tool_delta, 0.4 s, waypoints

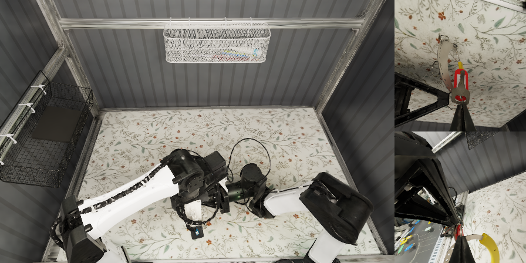R -6 709 297, -97 1 -23, -19 48 85, 2. L -35 684 286, -5 99 15, -97 -1 -23, 2. Camera 884, -1 77 63, 100 1 0

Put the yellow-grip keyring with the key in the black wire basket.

R500492499500499551498 L500500500500500500498
